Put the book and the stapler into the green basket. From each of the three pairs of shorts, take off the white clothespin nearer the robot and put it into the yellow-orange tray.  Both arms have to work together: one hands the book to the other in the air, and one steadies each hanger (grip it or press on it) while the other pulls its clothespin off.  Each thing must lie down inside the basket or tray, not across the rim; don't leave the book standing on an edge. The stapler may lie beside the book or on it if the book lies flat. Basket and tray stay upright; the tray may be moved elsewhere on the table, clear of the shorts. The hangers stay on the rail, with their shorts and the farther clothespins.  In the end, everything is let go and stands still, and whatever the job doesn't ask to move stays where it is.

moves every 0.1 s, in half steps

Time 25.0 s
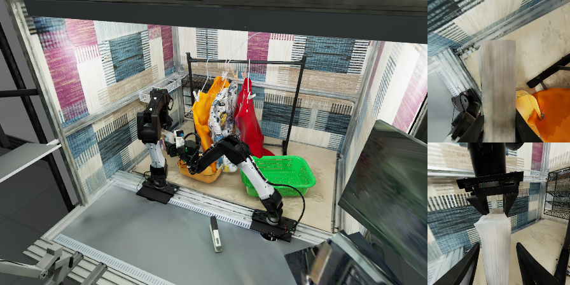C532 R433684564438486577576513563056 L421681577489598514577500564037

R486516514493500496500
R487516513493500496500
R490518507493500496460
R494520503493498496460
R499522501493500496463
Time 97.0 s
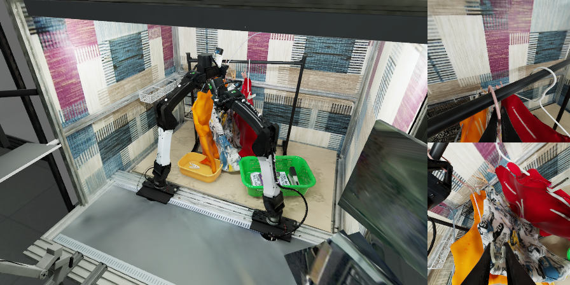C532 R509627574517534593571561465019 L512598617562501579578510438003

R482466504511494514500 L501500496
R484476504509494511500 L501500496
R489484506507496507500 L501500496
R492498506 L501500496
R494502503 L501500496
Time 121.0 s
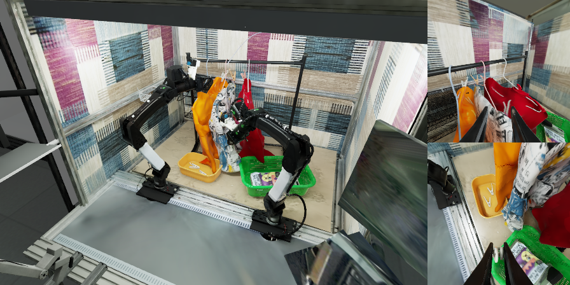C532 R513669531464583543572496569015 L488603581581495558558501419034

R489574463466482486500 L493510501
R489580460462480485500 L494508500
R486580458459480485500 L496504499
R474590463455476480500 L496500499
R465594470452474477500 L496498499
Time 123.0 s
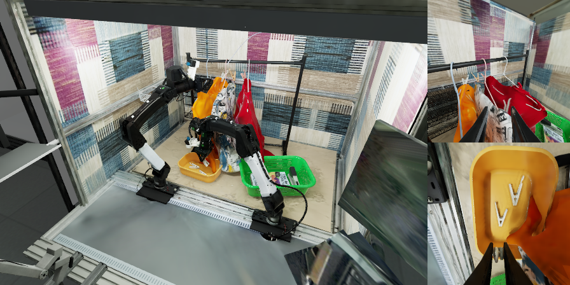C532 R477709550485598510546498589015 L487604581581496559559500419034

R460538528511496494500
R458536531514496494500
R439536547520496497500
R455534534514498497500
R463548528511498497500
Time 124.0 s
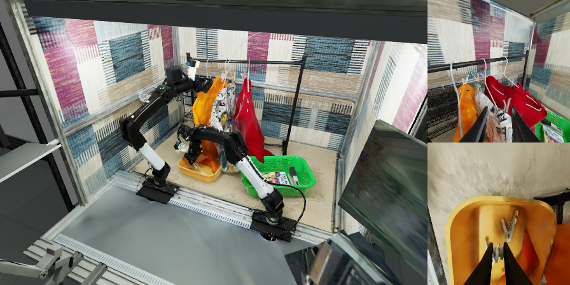C532 R462721561484595525542483589015 L487604581581497559559500419034

R500550497
R501544496
R501534496
R500532497
R499532496
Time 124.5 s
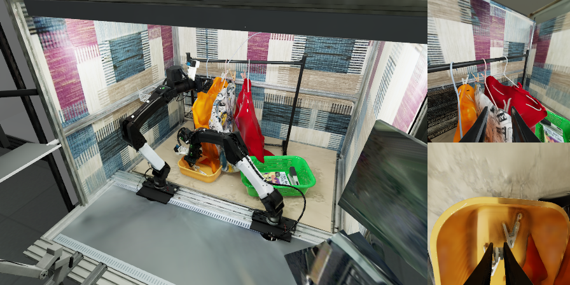C532 R461725562483595526543483589015 L487604581581497559559500419034

R499536496
R499544493496500496500
R501542490494500494500
R503536489494500494531
R506532489494500494531
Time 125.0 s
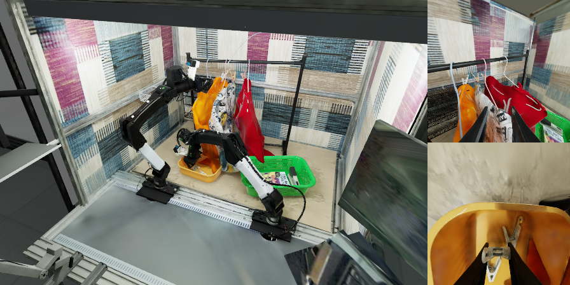C532 R460727563483595527543482589037 L487604581581497559559500419034

R506530489494500494517
R506530489494500494500
R506528489494500494500
R506522492496500496500
R504510496
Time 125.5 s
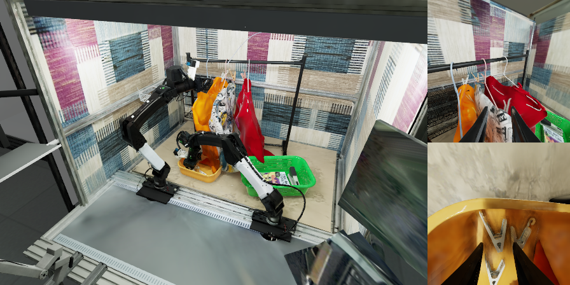C532 R461731561485596525542483589045 L487604581581496559559500419034

hold
hold
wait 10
R499456501
R497416500
R489380494508500503500
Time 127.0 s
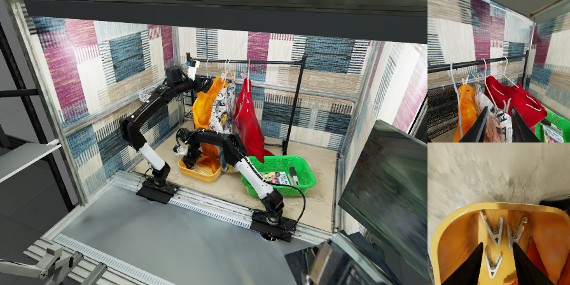C532 R459722563482595527542482589045 L487604581581496559559500419034

R484378482513500504500
R497422443503500494500
R503442421497498492500
R505440421496500493500
R510440448
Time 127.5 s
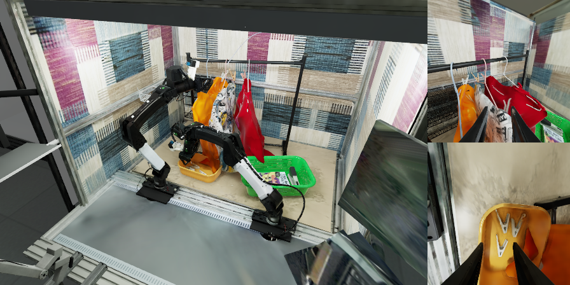C532 R456712553484595528539480590045 L487604581581496559559500419034

R527428448496506499500
R545418435493508499500
R541428445493506499500
R525440460
R508462480
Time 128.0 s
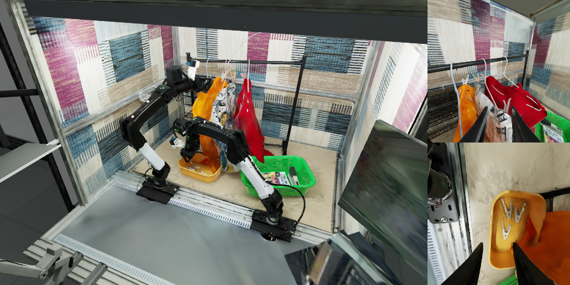C532 R460703546485596526541482589045 L487604581581496559559500419034

R507482487
R507484490
R504484490
R503482492
R501482493
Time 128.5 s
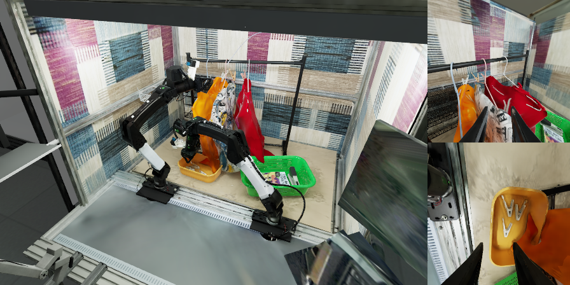C532 R461703545487596525542483589045 L487604581581496559559500419034

R500482497
R499484499
R499488501
R499494501
hold
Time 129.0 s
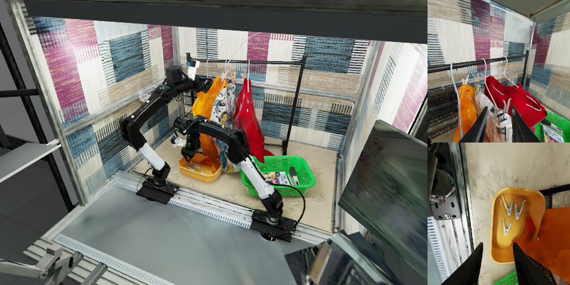C532 R462700544486596525542483589045 L487604581581496559559500419034

hold
hold
hold
hold
hold
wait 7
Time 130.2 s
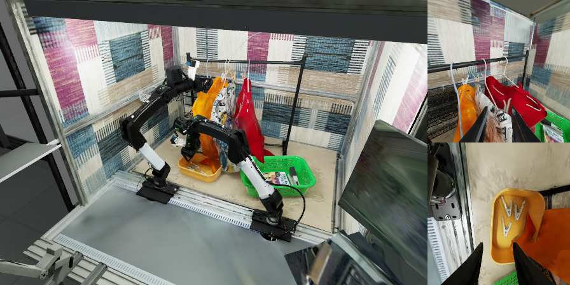C532 R461700545485596526542483589045 L487604581581496559559500419034

hold
hold
hold
hold
hold
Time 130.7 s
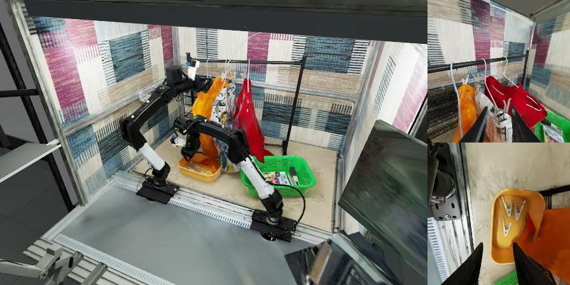C532 R461700545485596526542483589045 L487604581581496559559500419034

hold
hold
hold
hold
hold
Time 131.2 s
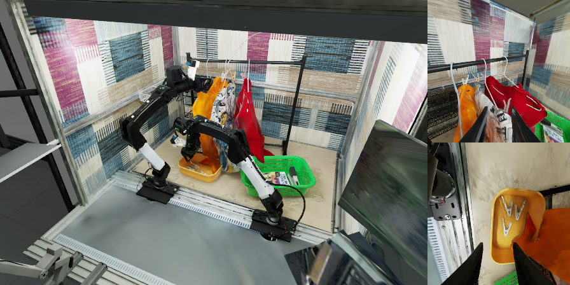C532 R461701545486596525542483589045 L487604581581496559559500419034

done
